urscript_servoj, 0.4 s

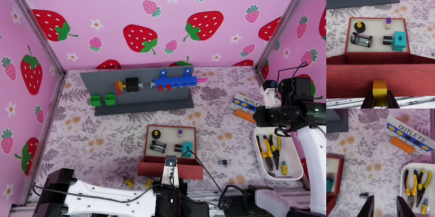R joints -6 65 78 -74 -3 -6, 256 -326 264, 50 0 -87, 0 -100 0, 32. L joints -97 92 75 -70 -45 -89, 83 3 178, 69 -10 -71, -12 -99 2, 16. Camera -90 42 874, 55 -4 -84, -5 -100 1
servoj([-0.1060, 1.1416, 1.3644, -1.2989, -0.0483, -0.1107]) # right
rq_move(168) # right
servoj([-1.6942, 1.6071, 1.3039, -1.2225, -0.7839, -1.5579]) # left
rq_move(211) # left

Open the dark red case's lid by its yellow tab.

rq_move(167) # right
servoj([-1.6923, 1.6168, 1.3166, -1.2444, -0.7703, -1.5700]) # left
rq_move(156) # left
